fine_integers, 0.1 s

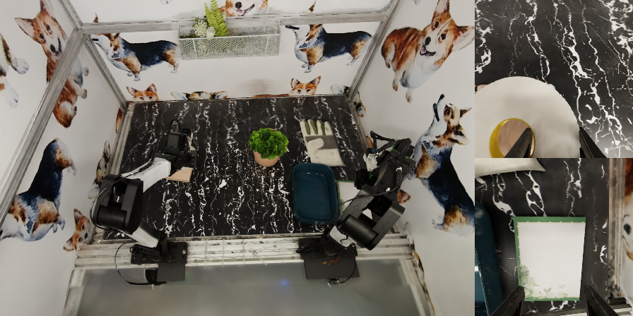R 198 -459 114, 20 -4 -98, -12 -99 1, 58. L 371 205 77, 58 -16 -80, -20 -98 5, 44. Camera -191 1 983, 52 1 -86, -3 -100 -3
19824,-45852,11379,30929,-1816,3190,5818,37143,20478,7667,28719,-2637,9390,4389

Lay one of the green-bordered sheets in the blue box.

19111,-45671,10729,31082,-1712,2719,5818,36427,22133,6302,29453,-2491,8989,0
